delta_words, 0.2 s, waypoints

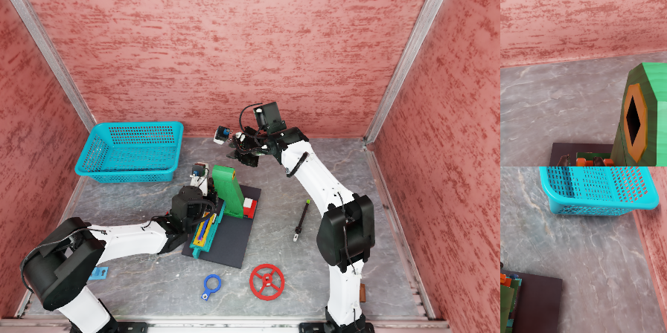R -50 630 572, -69 61 38, 16 -39 91, 26. L -123 717 524, 20 25 95, 98 -1 -21, 15. Camera 882, 1 78 63, 100 -1 0

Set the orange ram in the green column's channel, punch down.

R right 0 tipaway 0 close 1 L left 2 down 4 near 3 tipnear 1 tipleft 1 open 6
